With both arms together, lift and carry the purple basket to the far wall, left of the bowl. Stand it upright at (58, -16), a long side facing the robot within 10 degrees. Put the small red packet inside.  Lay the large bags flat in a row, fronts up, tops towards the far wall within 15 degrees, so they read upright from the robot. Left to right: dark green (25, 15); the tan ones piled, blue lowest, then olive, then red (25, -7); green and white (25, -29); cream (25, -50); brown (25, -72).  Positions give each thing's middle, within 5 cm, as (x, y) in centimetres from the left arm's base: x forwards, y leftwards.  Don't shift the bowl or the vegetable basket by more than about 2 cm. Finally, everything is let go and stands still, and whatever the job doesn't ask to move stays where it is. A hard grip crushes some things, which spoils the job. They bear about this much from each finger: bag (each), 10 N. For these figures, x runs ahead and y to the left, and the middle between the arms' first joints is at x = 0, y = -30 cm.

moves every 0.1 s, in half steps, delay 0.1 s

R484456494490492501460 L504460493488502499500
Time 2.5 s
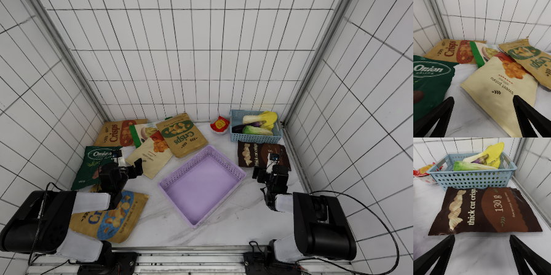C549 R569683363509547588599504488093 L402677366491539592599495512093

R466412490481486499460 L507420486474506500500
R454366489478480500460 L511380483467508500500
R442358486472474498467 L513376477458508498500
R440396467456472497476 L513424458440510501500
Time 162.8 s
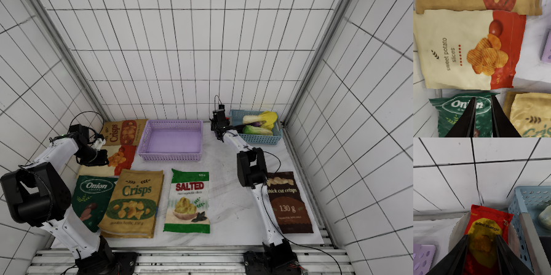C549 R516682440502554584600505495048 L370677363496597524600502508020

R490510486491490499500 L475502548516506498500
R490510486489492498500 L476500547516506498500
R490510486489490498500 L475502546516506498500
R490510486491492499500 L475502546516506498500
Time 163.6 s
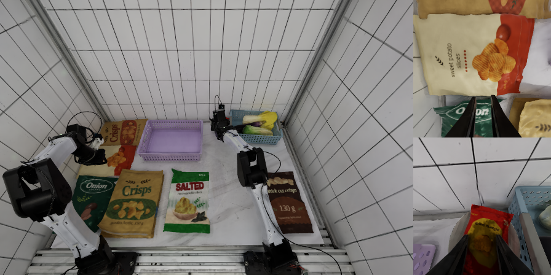C549 R516682440501554584600505495048 L367679365497597525600502506020

R493510486489492498500 L489496538516504498500
R493510486489492498500 L489496538513504499500
R493510486489492498500 L491496532513504499500
R493510486489492498500 L493496522510502499500
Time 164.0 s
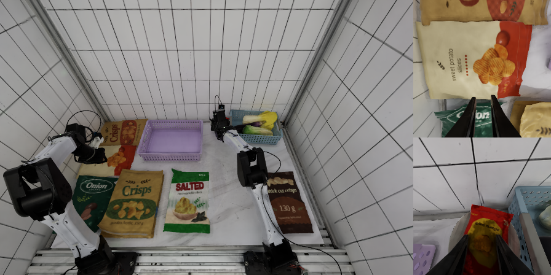C549 R516682440501554584600505495048 L366679368497596528600501506020

R493510486489492498500 L498498511
R493510486489492498500
R493510486489492498500
R493510486489492498500 L502502497
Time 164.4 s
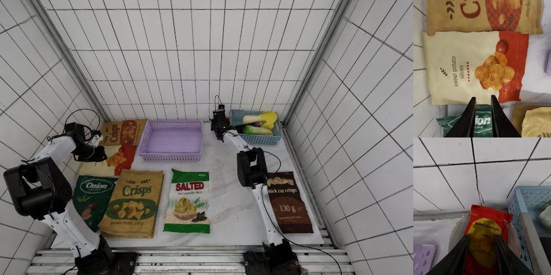C549 R516682440501554584600505495048 L365678370498595532600501505020

R493510486489492498500 L501502496
R493510486489492498500 L501502496
R493510486489492498500 L501502496
R493510486489492498500 L501502496
R493510486489492498500 L501502496
R493510486489492498500 L501502496
R493510486489492498500 L501504496
R491510484489488498500 L499532497494498501500
R491510482489486498500 L499556502493498500500
R491510482489484498500 L497572505492496502500
R487510480489484498500 L496572507493496503500
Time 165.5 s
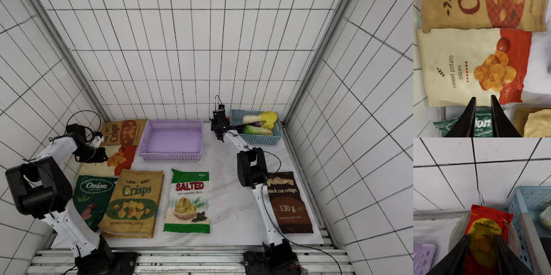C549 R516682440501553584600505496048 L365682370499595530600500505020

R487510480489484498500 L494550508497496505500
R488510478489482498500 L493534510501496506500
R488510475488480497500 L493528510501496506500
R488510475488480497500 L496528507
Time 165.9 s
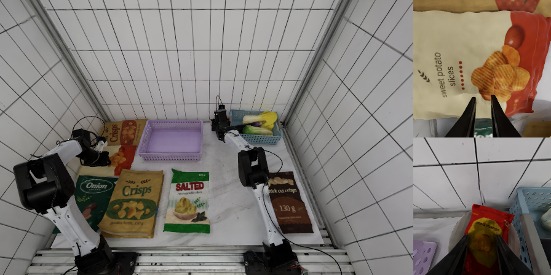C549 R516681440497553585600506500048 L365690370499596528600500505020

R487510472488480497500 L498528503
R486510471489480495500 L499526502
R485510468489480495500 L499524502
R486510471486482496500 L498524503
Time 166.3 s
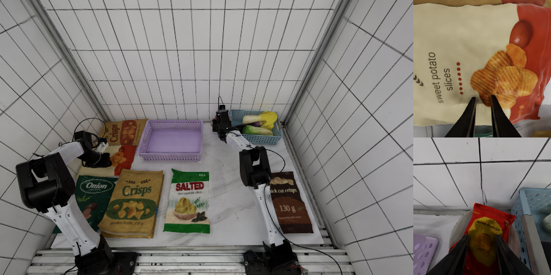C549 R516681439493553585600505505048 L365694370498596528600500505020

R484510473486486496500 L498526503
R486510474486488496500 L499522502
R488510475486490496500 L499516502
R488510475486490496500 L499512502
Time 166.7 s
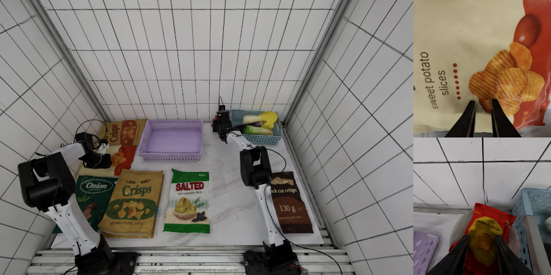C549 R516682439491553584600505507048 L365696371498596528600500505020

R486510474486490496500 L499510502
R488510475486490496500 L499510502
R488510475486490496500 L498510499
R488510475486490496500 L501508498
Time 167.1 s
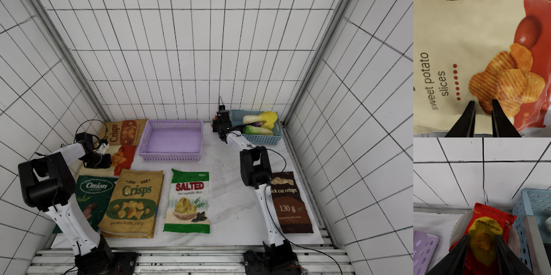C549 R516682439491553584600505507048 L365696371498596529600500506020

R486510474486490496500 L501508498
R488510475486490496500 L501508498
R488510475486490496500 L501508498
R488510475486490496500 L499508497
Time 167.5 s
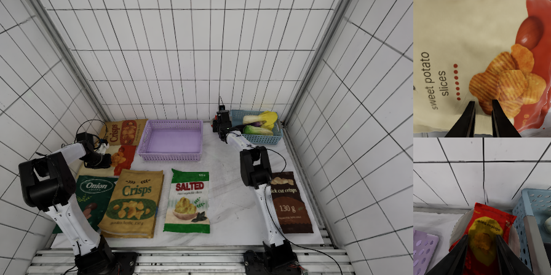C549 R516682439491553584600505508048 L365696371497596528600501507020

R488510475488490497500 L499508497
R488510475488490497500 L501506498
R488510475488490497500 L501506498
R488510475485490497500 L501506498
R488510475485490497500 L501506498
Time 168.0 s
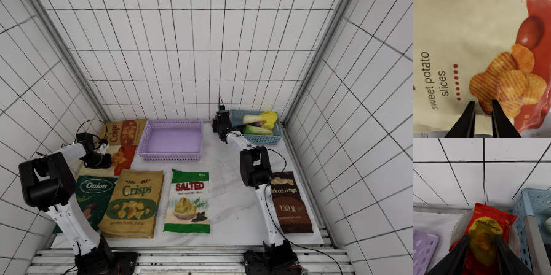C549 R516682439491553585600505508048 L365696371497596528600501507020

R488510475485490497500 L501506498
R488510475486492496500 L501506498
R488510475486492496500 L501506498
R488510475486492496500 L501506498
R488510475486492496500 L501506498
R487480480494496498500 L501504498
R488450485501502498500 L501504498
R490438486504504498500 L501504498
R492430487506516499500 L501504498500502500495
R492424490508526498500 L501504498500500500495
R494426494513536499500 L501502498500500500495
R500430500517544499500 L502502497498502499495
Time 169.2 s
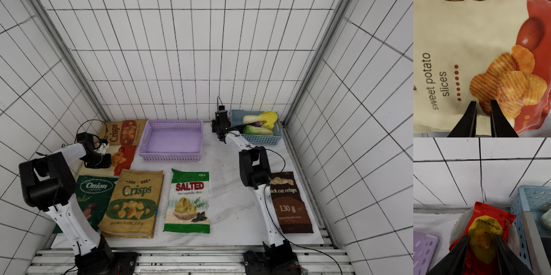C549 R516682437499555583600503498048 L364696371496596529600502507016

R506432509524550499500 L507490500498498499495
R511434517528552497500 L511478505498496499495
R512432515526540498500 L514464504498494496495
R512432511522526500500 L511454505499494497495
